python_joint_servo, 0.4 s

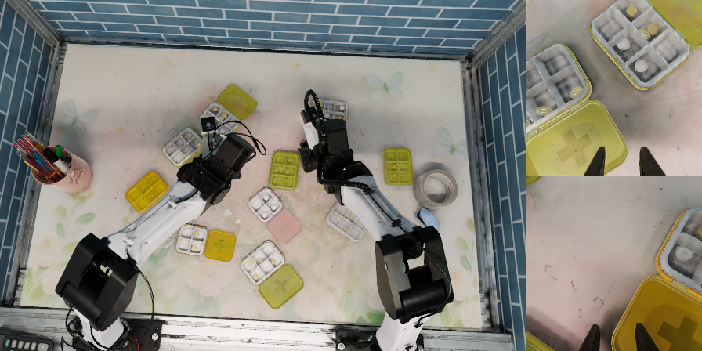R joints 18 120 74 -5 -5 -6, 485 -130 20, 56 28 -78, 45 -90 0, 27. L joints -34 118 83 -31 -23 -42, 425 97 52, 53 13 -84, 22 -98 -1, 26. Camera 174 -27 948, 23 1 -97, 5 -100 0
right.servo_j([0.320, 2.094, 1.286, -0.091, -0.088, -0.113])
right.gripper.move(0.027)
left.servo_j([-0.588, 2.051, 1.442, -0.546, -0.406, -0.732])
left.gripper.move(0.026)

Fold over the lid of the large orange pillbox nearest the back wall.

right.servo_j([0.320, 2.094, 1.286, -0.091, -0.087, -0.113])
right.gripper.move(0.001)
left.servo_j([-0.588, 2.079, 1.422, -0.500, -0.396, -0.722])
left.gripper.move(0.027)
